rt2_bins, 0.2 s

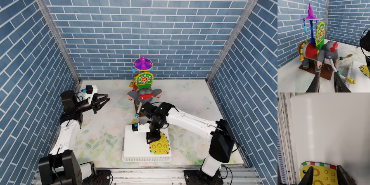R 171 -5 128, -20 26 -94, 98 0 -21, 40. L 332 225 291, 49 -87 -7, -87 -49 3, 25. Camera -123 63 882, 64 -2 -77, -1 -100 1

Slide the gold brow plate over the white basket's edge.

0 128 128 128 128 128 128 145 128 128 128 128 128 127 187
